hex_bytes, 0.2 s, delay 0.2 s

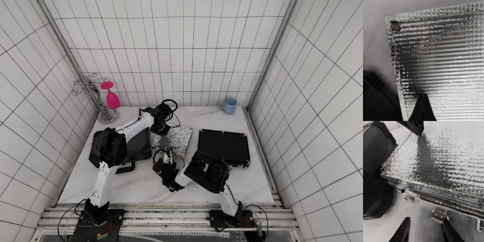R -114 853 448, -26 47 84, 94 31 12, 41. L -128 802 594, 5 97 26, 92 6 -39, 0. Camera 881, -1 76 66, 100 1 0

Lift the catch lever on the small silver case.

7DB8607FC79D8057429138008008007F48067FCFFF
